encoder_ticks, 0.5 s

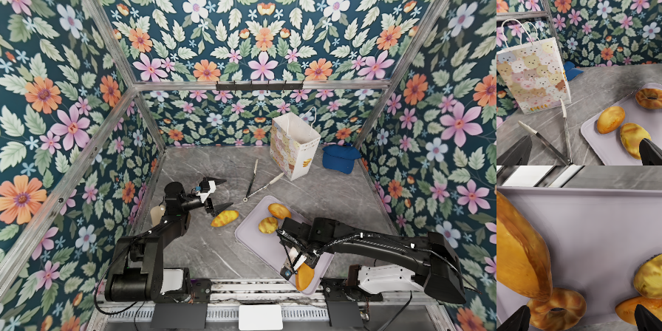R joints 65 74 50 -59 6 -78, 115 -108 105, 15 7 -99, 60 78 15, 88. L joints 1 77 26 48 72 14, 292 149 227, 32 -95 -3, -93 -31 -20, 93. Camera -115 62 881, 63 0 -77, -1 -100 -1
2785,2887,2622,1381,2112,1160,88,2062,2925,2343,2598,2863,2213,93

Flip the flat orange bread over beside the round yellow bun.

2906,2755,2525,1354,2167,1153,94,2062,2925,2343,2598,2863,2213,94
